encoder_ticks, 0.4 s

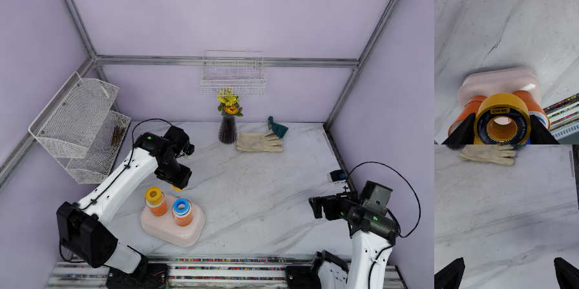R joints -31 39 43 -55 -27 -31, 207 -333 191, 69 12 -71, 17 -99 0, 95. L joints -26 85 85 -78 1 1, 262 174 206, 16 -10 -98, -46 -89 2, 54. Camera -139 36 880, 65 0 -76, 1 -100 0
1694,2495,2533,1418,1737,1693,95,1752,3018,3010,1162,2055,2059,54

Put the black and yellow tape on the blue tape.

1694,2495,2533,1418,1737,1693,96,1591,2891,2980,1067,2009,1877,43
